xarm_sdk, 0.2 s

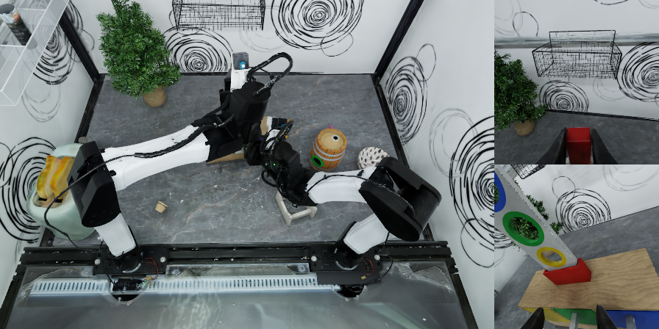R 318 -39 164, 86 46 -22, 30 -81 -50, 49. L 367 4 363, 98 16 -10, 16 -99 1, 22. Camera -199 -8 881, 51 -2 -86, -2 -100 1
right.set_servo_cartesian([318.3, -38.8, 164.3, -114.0, -56.6, -41.4])
right.set_gripper_position(445)
left.set_servo_cartesian([367.1, 3.7, 362.8, 174.8, -84.0, 14.2])
left.set_gripper_position(201)

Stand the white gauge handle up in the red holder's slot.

right.set_servo_cartesian([318.4, -38.8, 164.5, -113.7, -56.6, -41.7])
right.set_gripper_position(450)
left.set_servo_cartesian([367.1, 3.8, 354.8, 177.5, -83.9, 11.4])
left.set_gripper_position(0)
